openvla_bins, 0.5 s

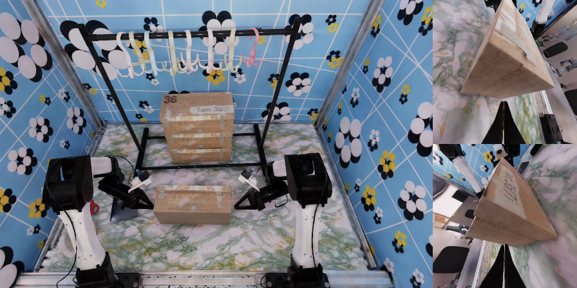R 82 233 854, -92 39 -1, 1 5 100, 0. L -249 234 859, 86 49 14, 2 25 -97, 0. Camera 879, -1 -64 -77

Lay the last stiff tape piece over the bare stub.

128 128 128 129 127 127 0 128 128 128 127 128 129 0
